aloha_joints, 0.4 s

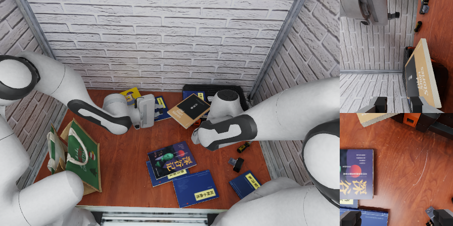R joints 30 -16 -22 -166 -13 151 42, 334 -241 160, 0 0 -100, 39 -92 0, 77. L joints 35 40 -53 -132 -110 131 -54, 490 -8 172, 31 -95 -8, -5 7 -100, 24. Camera -115 -40 891, 63 -1 -78, 1 -100 3
[0.605, 0.699, -0.931, -2.298, -1.922, 2.293, -0.935, 0.31, 0.524, -0.275, -0.391, -2.904, -0.221, 2.633, 0.726, 0.99]

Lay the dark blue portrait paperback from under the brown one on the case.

[0.630, 0.677, -0.943, -2.327, -1.931, 2.286, -0.940, 0.32, 0.524, -0.275, -0.391, -2.904, -0.221, 2.633, 0.726, 1.00]
